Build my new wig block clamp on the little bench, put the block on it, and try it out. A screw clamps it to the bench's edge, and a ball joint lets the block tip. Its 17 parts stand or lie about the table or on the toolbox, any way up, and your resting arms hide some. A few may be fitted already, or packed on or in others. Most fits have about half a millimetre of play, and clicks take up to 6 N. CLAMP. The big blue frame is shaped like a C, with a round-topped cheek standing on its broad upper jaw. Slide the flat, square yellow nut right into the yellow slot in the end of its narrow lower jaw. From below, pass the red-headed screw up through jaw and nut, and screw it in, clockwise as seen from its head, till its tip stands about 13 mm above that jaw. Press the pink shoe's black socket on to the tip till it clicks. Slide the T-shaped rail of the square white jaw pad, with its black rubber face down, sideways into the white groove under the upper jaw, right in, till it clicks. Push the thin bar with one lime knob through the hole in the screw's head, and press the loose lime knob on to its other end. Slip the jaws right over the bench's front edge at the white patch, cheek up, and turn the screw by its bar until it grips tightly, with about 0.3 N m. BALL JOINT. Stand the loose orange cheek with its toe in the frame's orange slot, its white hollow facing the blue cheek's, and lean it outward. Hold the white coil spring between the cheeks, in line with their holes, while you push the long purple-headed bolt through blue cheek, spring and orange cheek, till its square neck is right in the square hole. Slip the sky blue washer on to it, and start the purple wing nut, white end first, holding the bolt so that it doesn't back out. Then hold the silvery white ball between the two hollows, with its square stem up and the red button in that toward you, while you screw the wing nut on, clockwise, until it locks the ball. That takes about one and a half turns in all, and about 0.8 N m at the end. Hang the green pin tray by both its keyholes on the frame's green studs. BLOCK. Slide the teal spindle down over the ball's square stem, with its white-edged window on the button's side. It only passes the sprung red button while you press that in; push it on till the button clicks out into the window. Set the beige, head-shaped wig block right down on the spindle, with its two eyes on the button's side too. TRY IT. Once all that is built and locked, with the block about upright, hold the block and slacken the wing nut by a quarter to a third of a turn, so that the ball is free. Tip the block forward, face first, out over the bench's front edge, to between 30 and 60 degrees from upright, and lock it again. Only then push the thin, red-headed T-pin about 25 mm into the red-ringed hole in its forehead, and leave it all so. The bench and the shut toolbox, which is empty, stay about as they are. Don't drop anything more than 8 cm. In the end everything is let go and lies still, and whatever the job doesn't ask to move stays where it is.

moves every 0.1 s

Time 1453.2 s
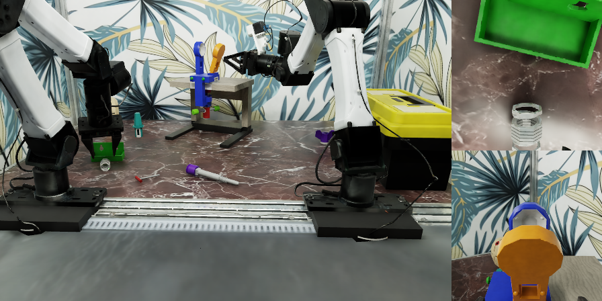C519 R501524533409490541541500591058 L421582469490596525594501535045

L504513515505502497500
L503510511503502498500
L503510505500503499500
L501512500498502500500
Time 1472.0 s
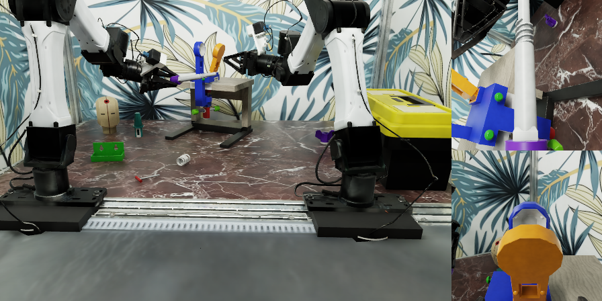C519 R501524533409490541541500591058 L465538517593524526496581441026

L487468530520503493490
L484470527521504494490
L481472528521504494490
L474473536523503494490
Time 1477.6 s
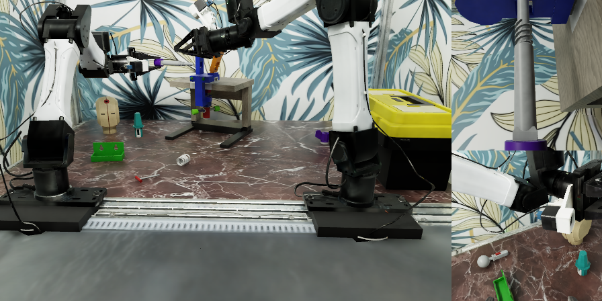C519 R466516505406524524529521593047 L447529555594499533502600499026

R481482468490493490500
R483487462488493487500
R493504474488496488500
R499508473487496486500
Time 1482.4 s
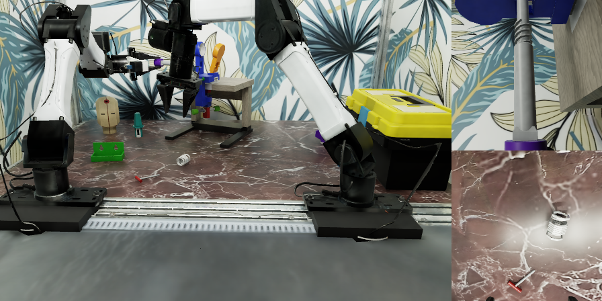C519 R467557481483598503596517476047 L447529555594499533502600499026

R518542497495520481500
R516540497495515485500
R513538497496510488500
R512536497496506490500
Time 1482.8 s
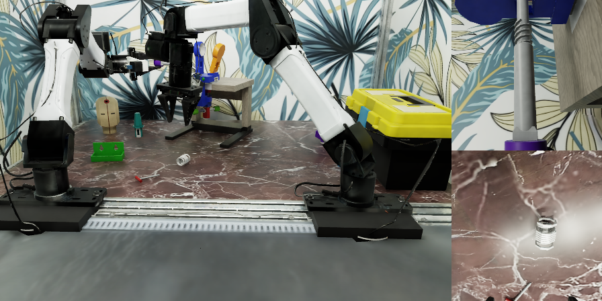C519 R469563481492600503592508463047 L447529555594499533502600499026

R512536497496504490500
R510534497497503491500
R510534497497503492500
R510535496497503492500
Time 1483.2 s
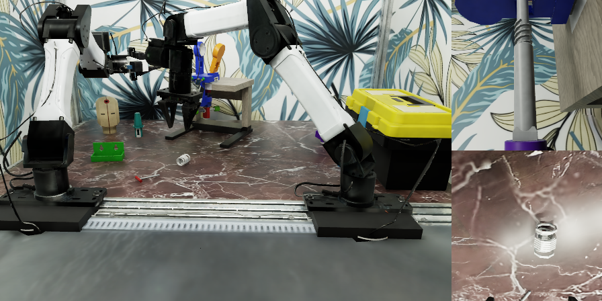C519 R469567481493600503592508462047 L447529555594499533502600499026

R510533496497503492500
R509527497497502493500
R509523497497502493500
R510522496497502492500
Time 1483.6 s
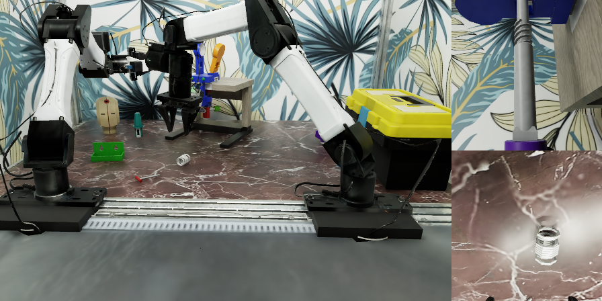C519 R469569481492600503592508462046 L447529555594499533502600499026

R511522495497502492500
R512522495496502492500
R512522495496502492500
R511520496497502492500
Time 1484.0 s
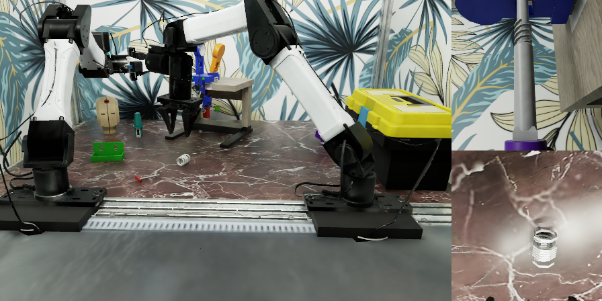C519 R470571481494600502592507461046 L447529555594499533502600499026

R509517496497501493500
R507511497498501495500
R505503497498500497500
R503499498
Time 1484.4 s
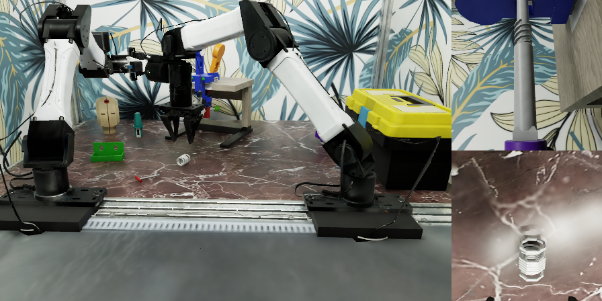C519 R472575480499600500592501460046 L447529555594499533502600499026

R501498499
R500498500
R499498501
R498498501
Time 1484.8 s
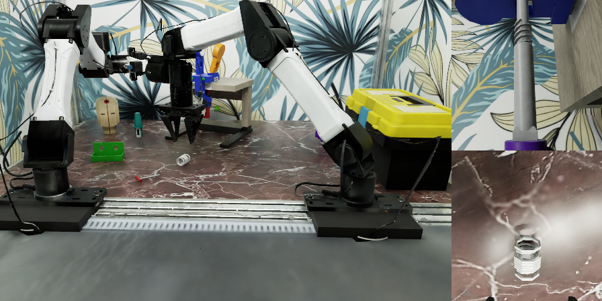C519 R472575479500600499592500460046 L447529555594499533502600499026

R498498501
R498498501
R498498502
R498498502
R499499501
hold
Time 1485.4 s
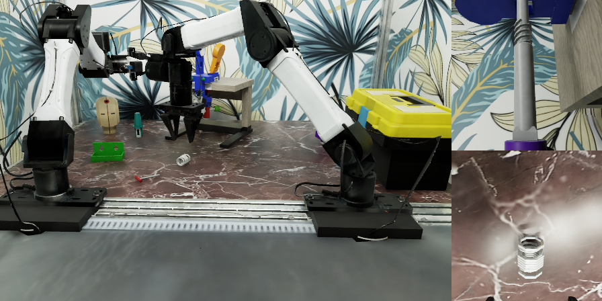C519 R472575480499600500592501460046 L447529555594499533502600499026

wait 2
R497512501501499501500
R495522502502499502500
R494528502502498503500
R492526503503498503500
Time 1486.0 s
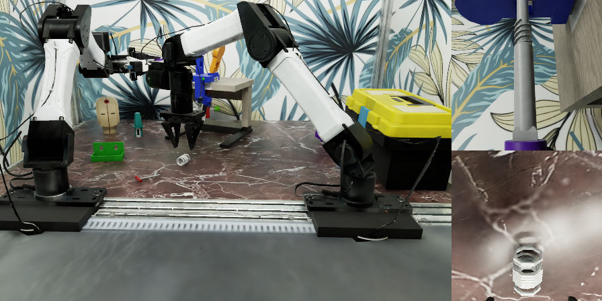C519 R472580479500600500592500460046 L447529555594499533502600499026

R490517505503498504500
R492514504503498503500
R497513501501498501500
R500514498
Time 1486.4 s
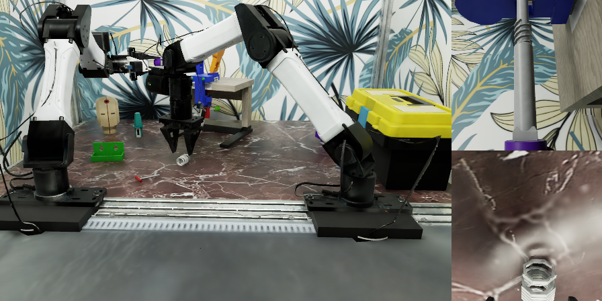C519 R471584480498600501592503461046 L447529555594499533502600499026

R501513497
R502513497499499499500
R501512497
R501511498
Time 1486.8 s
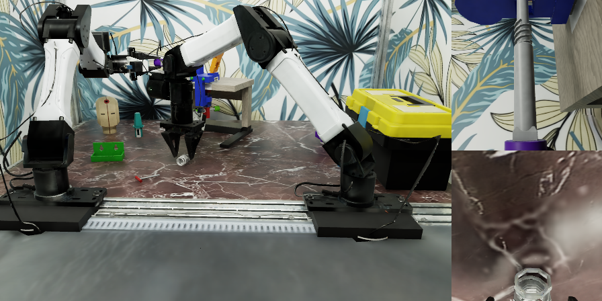C519 R472587480499600500592501461046 L447529555594499533502600499026

R501510498
R500507498
R498504500
R498503500
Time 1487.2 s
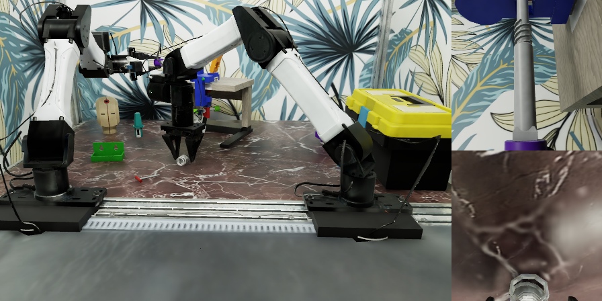C519 R472588479499600500592501461046 L447529555594499533502600499026

R499503500
R499503500
R499503499
R500502499
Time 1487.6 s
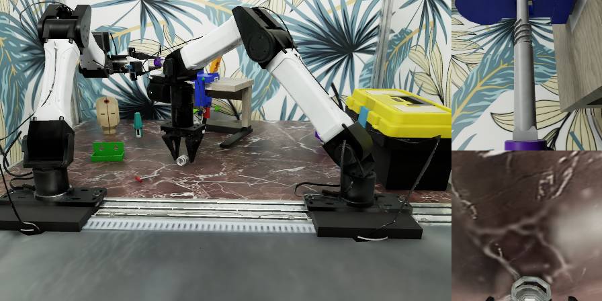C519 R472588480499600501592501461046 L447529555594499533502600499026

hold
R500501499500499499460
R500500499500499499460
R500500499500500499476
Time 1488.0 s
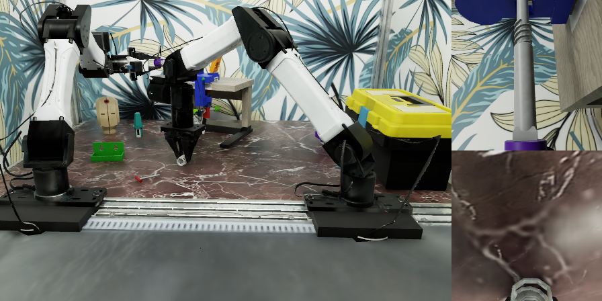C519 R472589479499600501592501462023 L447529555594499533502600499026

R499499499500500500478
R500499499500500499478
R500499500500500499478
hold
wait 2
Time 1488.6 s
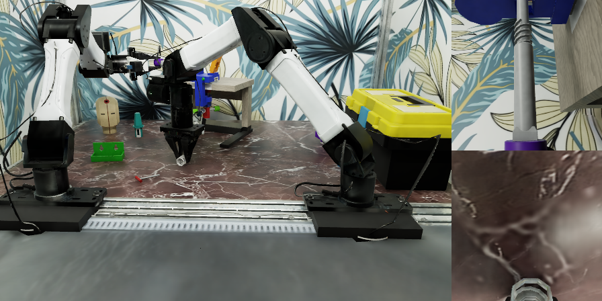C519 R472589479499600500592501462023 L447529555594499533502600499026

hold
R502489501
R504479501502501498490
R500469509508501499490
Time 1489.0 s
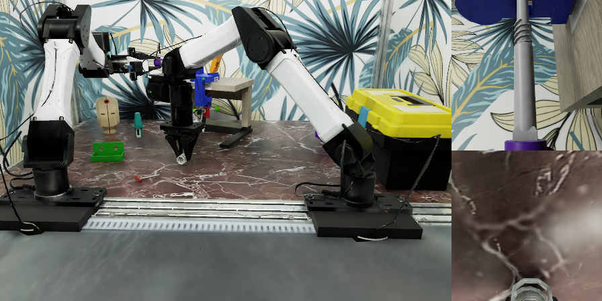C519 R472588479501600500593499462023 L447529555594499533502600499026

R496463517513502501490
R490460525519504504490
R485457530523506508490
R483452533527508510490
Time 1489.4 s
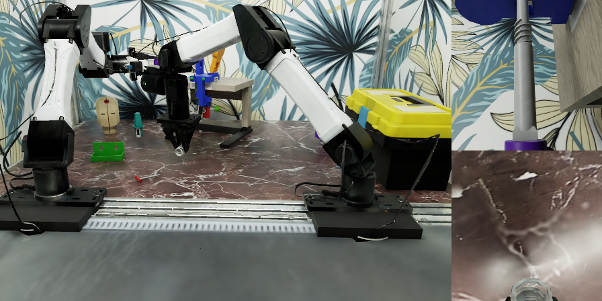C519 R470582484502599514592503462023 L447529555594499533502600499026

R479445537530509513490
R479439538531510515490
R481437538531511516490
R483435536531512516490
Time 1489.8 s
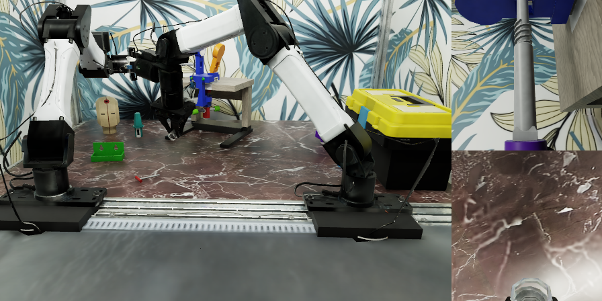C519 R466574491498594534590517460023 L447529555594499533502600499026

R485434534531513516490
R487432530530513517490
R489430528530514518490
R493427526529514519490
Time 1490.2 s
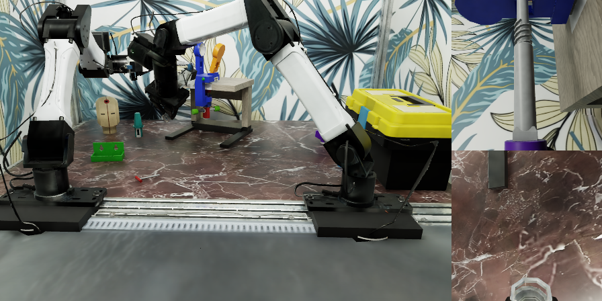C519 R461560499493581559583538459023 L447529555594499533502600499026

R495425524529515520490
R498424521528516521490
R500423519528516521490
R503422515527516522490
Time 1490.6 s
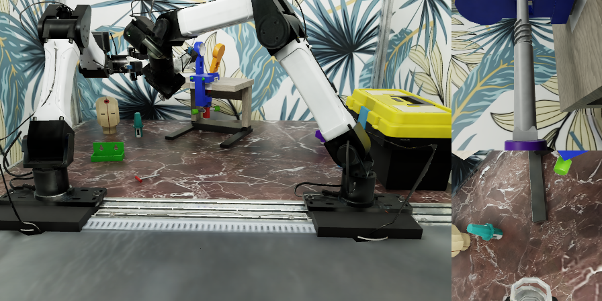C519 R458548503491566574574554461023 L447529555594499533502600499026

R506422513526517523490
R509421510525517524490
R512420507525517525490
R515421504524517525490
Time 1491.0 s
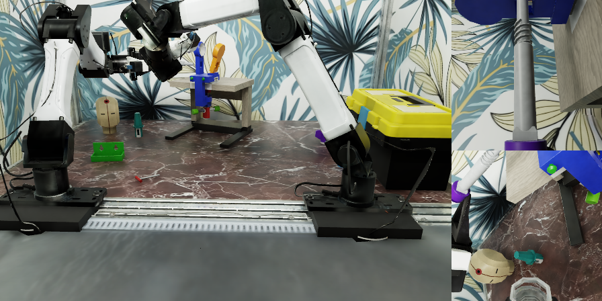C519 R458533505493549587561571465023 L447529555594499533502600499026

R518421501524517526490
R520422499523518527490
R523424497522518528490
R526437504520519528490
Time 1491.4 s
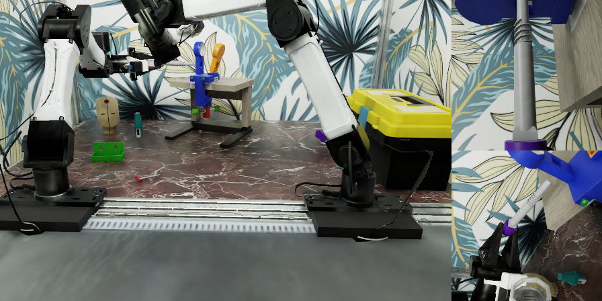C519 R460517505499529596541587474023 L447529555594499533502600499026

R529448511519520527490
R530471521516520524490
R529489529513519521490
R528504535511518519490
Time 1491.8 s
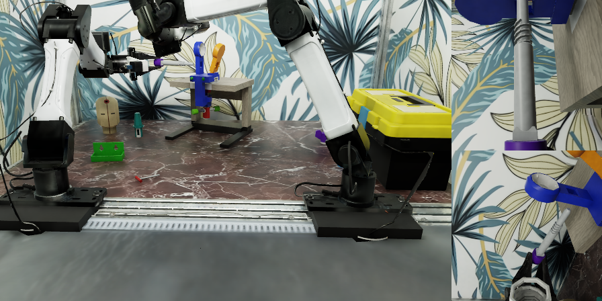C519 R465511510511517598522596481023 L447529555594499533502600499026

R521506529508514515490
R518516527507513512490
R518519527507513511490
R520521529507513512490
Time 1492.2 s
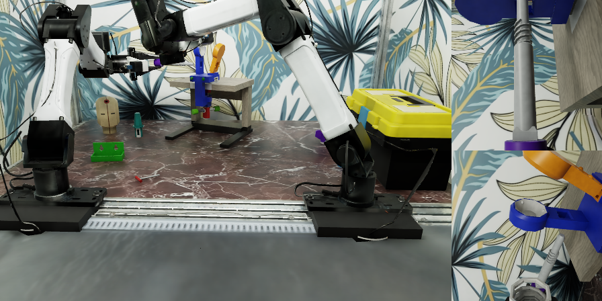C519 R470517518522514597513598483023 L447529555594499533502600499026

R522522529507513512490
R524520528508513512490
R519510519507510510490
R516507515507509509490
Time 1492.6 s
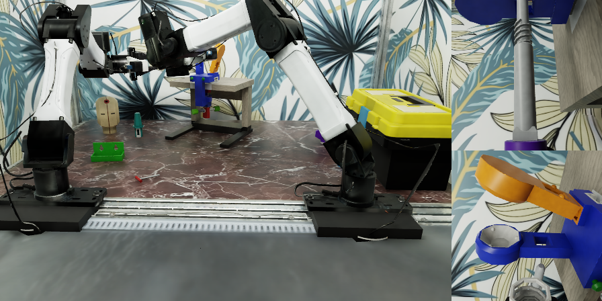C519 R475525526531512594507599486023 L447529555594499533502600499026

R515506513506508509490
R516507514506507508490
R513505512505506507490
R514503511505506506490
